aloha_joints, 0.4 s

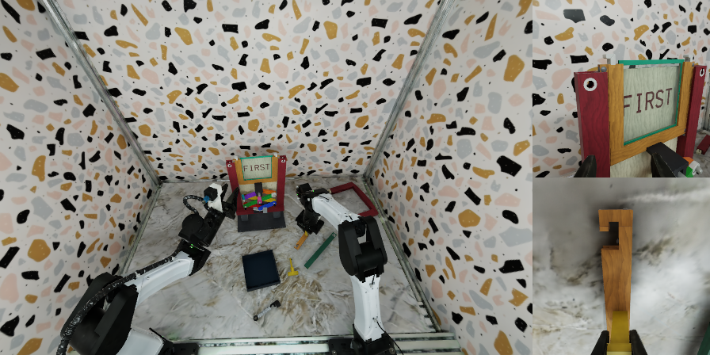R joints 15 125 97 -62 0 56, 404 -196 38, 1 0 -100, -65 -76 -1, 15. L joints -27 90 46 56 -2 0, 426 96 312, 88 -42 21, -43 -90 2, 40. Camera -43 -27 865, 68 0 -73, -2 -100 -2
[-0.469, 1.573, 0.800, 0.980, -0.027, -0.003, 0.43, 0.259, 2.183, 1.695, -1.074, -0.002, 0.971, 0.16]

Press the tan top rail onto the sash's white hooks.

[-0.469, 1.573, 0.800, 0.980, -0.027, -0.003, 0.43, 0.282, 2.179, 1.755, -1.141, -0.005, 0.487, 0.00]
